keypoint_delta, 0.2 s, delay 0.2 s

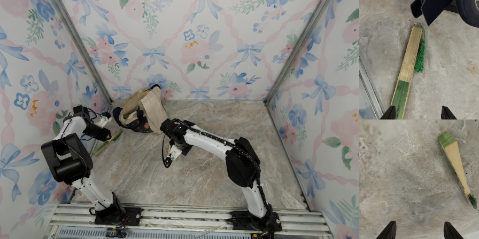R -11 751 405, -1 96 27, -80 -16 57, 51. L -438 750 484, 10 95 30, 93 2 -36, 50. Camera 850, -2 78 62, 100 3 0

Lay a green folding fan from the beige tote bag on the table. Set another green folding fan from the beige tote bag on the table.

R441484502513494511500513467 L499499500503498499512502497
